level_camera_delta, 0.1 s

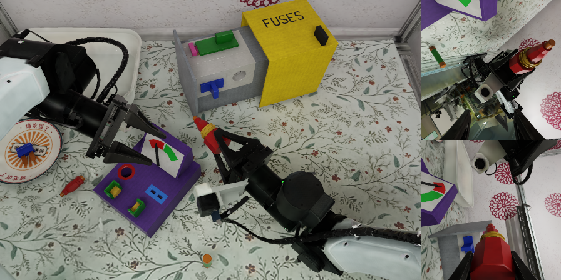R 18 520 283, -68 -1 73, 11 -99 9, 38. L -101 488 259, 86 43 -25, 48 -56 67, 46. Camera 708, 0 87 49, 100 0 0

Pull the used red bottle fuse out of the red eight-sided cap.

R479497472496488503462 L500500500500500500501
